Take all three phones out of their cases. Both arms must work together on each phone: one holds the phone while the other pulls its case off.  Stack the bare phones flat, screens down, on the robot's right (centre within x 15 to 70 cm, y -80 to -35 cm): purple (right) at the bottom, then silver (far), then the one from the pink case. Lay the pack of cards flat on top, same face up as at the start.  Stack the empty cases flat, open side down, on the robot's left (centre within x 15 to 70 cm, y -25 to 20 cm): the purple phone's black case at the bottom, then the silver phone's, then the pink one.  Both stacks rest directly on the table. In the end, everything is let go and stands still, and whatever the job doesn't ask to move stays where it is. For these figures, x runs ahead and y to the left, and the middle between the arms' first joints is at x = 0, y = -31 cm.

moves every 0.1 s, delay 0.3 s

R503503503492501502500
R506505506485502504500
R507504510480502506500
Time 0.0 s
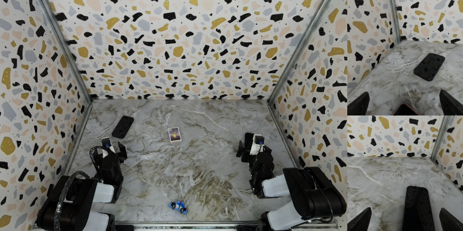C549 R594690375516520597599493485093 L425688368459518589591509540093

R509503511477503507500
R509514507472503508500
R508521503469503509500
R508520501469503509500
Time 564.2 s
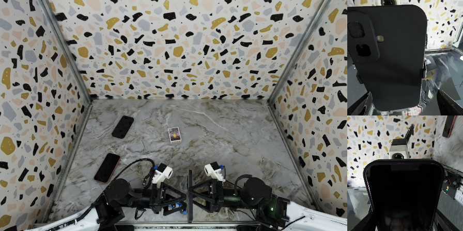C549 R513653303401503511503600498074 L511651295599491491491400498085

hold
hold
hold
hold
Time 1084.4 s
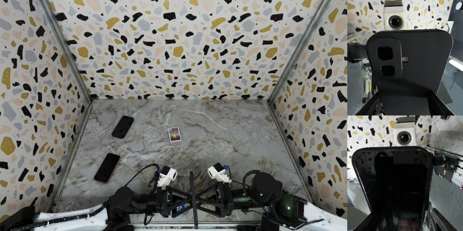C549 R517648295401512497512599496070 L516648295597478498478402500060

R499493500
R499494500
R500494500
R500496501
R500497500
R500497499
R500498500
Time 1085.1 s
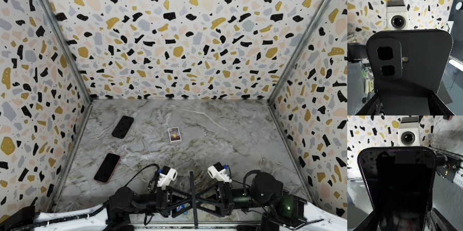C549 R517647295401510497510599497070 L516648295597478498478402500060

hold
R500498500
R500498500
hold
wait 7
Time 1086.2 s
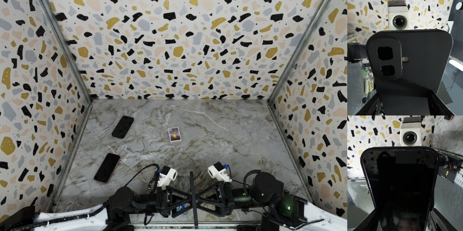C549 R517646295401510497510599497070 L516648295597478498478402500060

R500500500
R499499500
hold
hold
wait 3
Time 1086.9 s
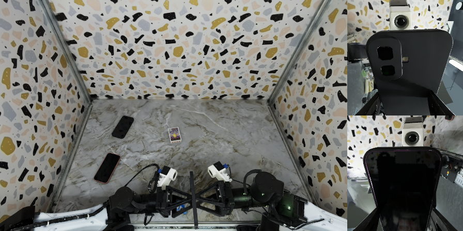C549 R517645295400510497510600498070 L516648295597478498478402500060

hold
hold
hold
hold
hold
R499500500
R499500500
R499500500
hold
hold
hold
R499501500
R498501500
hold
hold
hold
hold
hold
R500501500
hold
R501501500
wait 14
R501501500
hold
hold
hold
hold
R500501500
hold
hold
hold
hold
hold
R500499500
R500498500
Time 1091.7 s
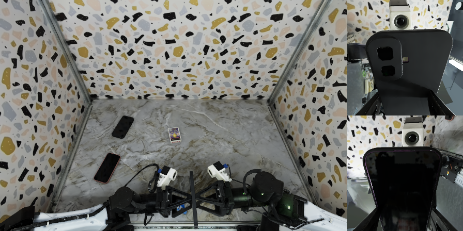C549 R517645295401510497510599497070 L516648295597478498478403500060

hold
hold
hold
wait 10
R500498500
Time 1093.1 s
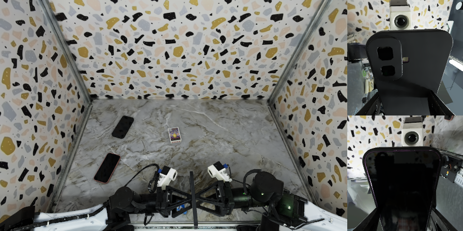C549 R517645295401510497510599497070 L516648295597478498478403500060

R500498500
R500498500
R500498500
R500498500
R500498500
R500498500
R500498500
R500498500
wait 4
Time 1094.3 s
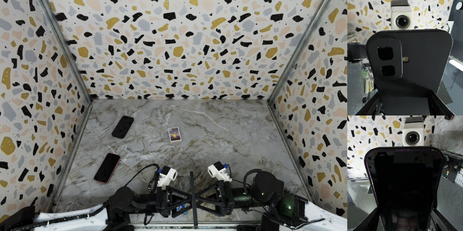C549 R517645295401510497510599497070 L516648295598478498478402500060

L499497500
L498493500502500497500
L498493499502500497500
L498493499502500497500
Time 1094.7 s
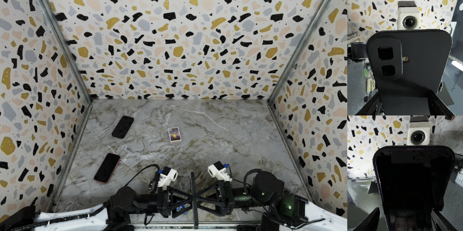C549 R517645295401510497510599497070 L516650295598481499481402501060

L498493499502500497500
R501500500 L498493499502500497500
L498494499
R502500500 L498495500
L499496500
L499498500
hold
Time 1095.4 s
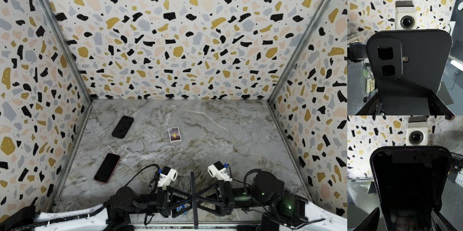C549 R517645295401510497510599497070 L516649295598479498479402500060

R501502500
R501502500
R500502500
R500503500
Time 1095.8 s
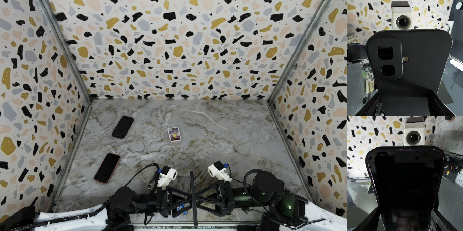C549 R517645295401510498510599497070 L516648295597478499478403499060

R500502499
R500502499
R500502500
R500502500
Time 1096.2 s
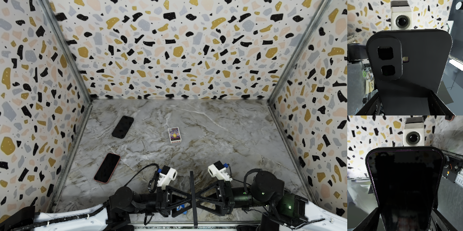C549 R517645295401510497510599497070 L516648295597478499478403499060

R500502500
R500502500
R500503500
R500503500
R500503500
R500503500
R500503500
R500503500
R500503500
R500503500
R500503500
R500502500
R500502500
R500502500
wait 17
R500499500
hold
hold
hold
hold
hold
hold
R500498500
hold
hold
R500498500
R500498500
R500498500
hold
R500498500
R500498500
R500498500
R500498500
R500498500
R500498500
R500498500
R500498500
R500497500
R500497500
R500498500
hold
hold
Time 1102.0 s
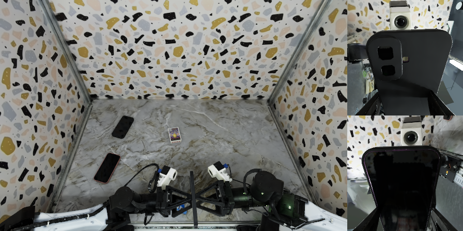C549 R517645295401511497511599497070 L516648295598478499478402499060

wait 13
R500501500
hold
hold
hold
hold
hold
hold
hold
hold
hold
hold
hold
hold
R500502500
R500502500
R500502500
hold
hold
hold
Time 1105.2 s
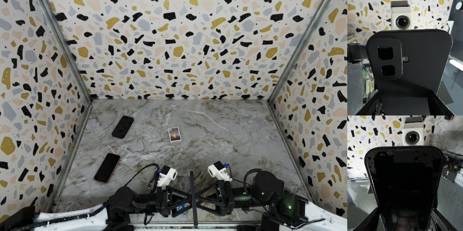C549 R517645295401510497510599497070 L516648295598478499478402499060

hold
R499501500
hold
hold
hold
hold
hold
R499500500
hold
hold
hold
hold
R499500500
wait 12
